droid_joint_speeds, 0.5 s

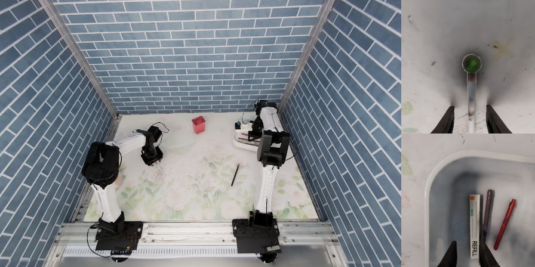R joints -10 135 123 -78 -10 -90, 454 -359 72, 2 18 -98, 98 -19 -1, 25. L joints -18 115 78 -53 0 -53, 340 191 16, -1 0 -100, 57 -82 -1, 41. Camera -138 -86 882, 62 1 -79, -2 -100 -3

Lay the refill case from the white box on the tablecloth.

[-0.01, 0.03, -0.08, 0.11, -0.01, 0.01, 0.72, 0.00, 0.00, 0.00, 0.00, 0.00, 0.00, 0.57]
